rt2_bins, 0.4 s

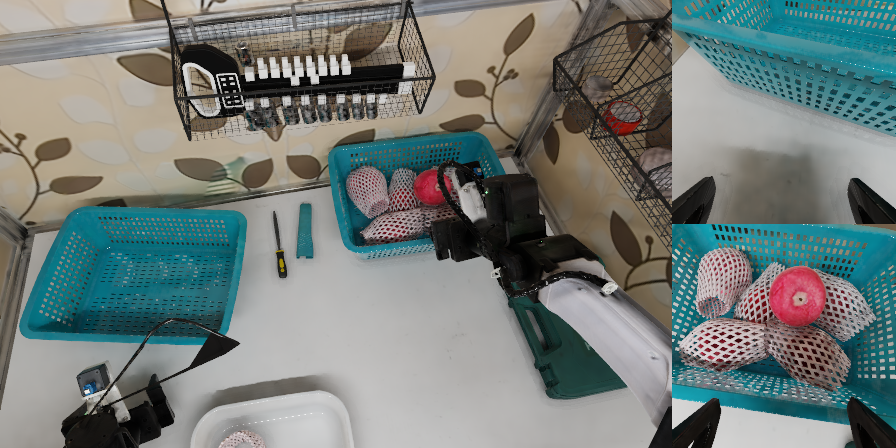R 497 -289 148, 69 3 -73, 6 -100 1, 89. L 353 312 49, 82 17 -55, 17 -98 -5, 94. Camera 146 -1 791, 52 -10 -85, -20 -98 0

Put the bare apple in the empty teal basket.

0 149 121 115 130 124 124 10 128 128 128 128 128 128 0
